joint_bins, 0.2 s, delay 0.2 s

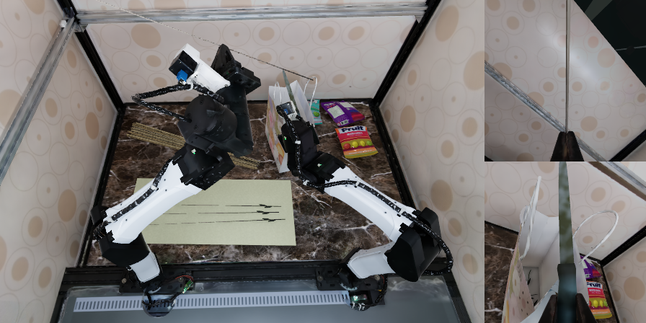R joints 39 79 67 -11 46 -11, 386 -146 312, 95 -16 -28, -1 -89 46, 17. L joints -63 96 120 9 -66 -15, 294 56 630, 96 12 24, -8 -70 70, 1. Camera -172 27 985, 53 -1 -85, -1 -100 0

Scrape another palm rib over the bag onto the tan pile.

126 126 128 127 126 126 0 141 106 105 91 125 82 0
